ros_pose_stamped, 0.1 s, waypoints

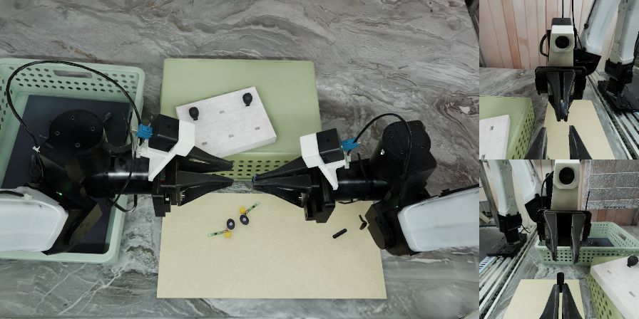R 238 -59 154, -2 100 -2, 100 2 -5, 5. L 244 -6 171, 1 -100 -4, -100 -1 6, 22. Camera 4 9 712, 43 -6 -90, -3 -100 6
right_pose: {position: {x: 0.2378, y: -0.0593, z: 0.1545}, orientation: {x: -0.513, y: -0.497, z: -0.479, w: 0.511}}
right_gripper: {position: 0.0049}
left_pose: {position: {x: 0.2440, y: -0.0059, z: 0.1711}, orientation: {x: 0.528, y: -0.493, z: 0.475, w: 0.503}}
left_gripper: {position: 0.0219}

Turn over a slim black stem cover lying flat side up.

right_pose: {position: {x: 0.2447, y: -0.0570, z: 0.1649}, orientation: {x: -0.503, y: -0.499, z: -0.496, w: 0.501}}
right_gripper: {position: 0.0005}
left_pose: {position: {x: 0.2497, y: -0.0116, z: 0.1813}, orientation: {x: 0.505, y: -0.499, z: 0.495, w: 0.501}}
left_gripper: {position: 0.0217}
